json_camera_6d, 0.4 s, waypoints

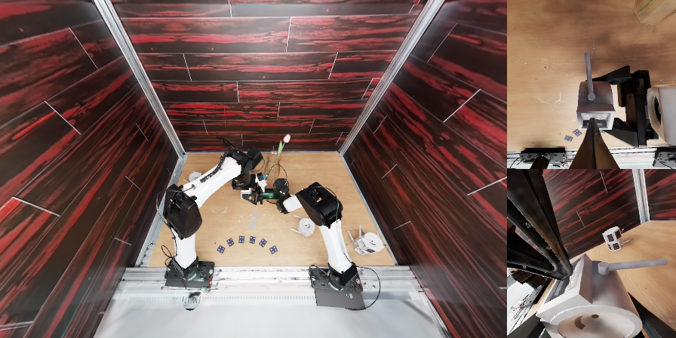R -40 125 785, -100 -2 4, 5 -40 92, 72. L -41 94 738, 1 51 86, 100 4 -3, 0. Camera 795, -1 -63 -78
{"right": {"position": [-0.040, 0.125, 0.785], "rotation": [0.004, -0.918, -0.396, 0.049, -0.395, 0.917], "gripper": 0.072}, "left": {"position": [-0.041, 0.094, 0.738], "rotation": [0.048, -0.860, 0.507, 0.999, 0.037, -0.031], "gripper": 0.000}}

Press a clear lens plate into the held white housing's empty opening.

{"right": {"position": [-0.040, 0.124, 0.786], "rotation": [0.006, -0.918, -0.397, 0.051, -0.396, 0.917], "gripper": 0.031}, "left": {"position": [-0.038, 0.103, 0.755], "rotation": [0.051, -0.864, 0.501, 0.999, 0.037, -0.038], "gripper": 0.000}}
